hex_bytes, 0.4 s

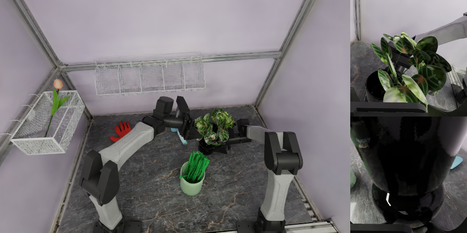R 203 825 493, -94 35 7, 7 1 100, 61. L 87 616 437, 95 30 9, 18 -29 -94, 57. Camera 858, -1 75 66, 100 2 0

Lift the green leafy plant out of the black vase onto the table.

8008008008008028094F7A6D8DD7267E27D97B8C75
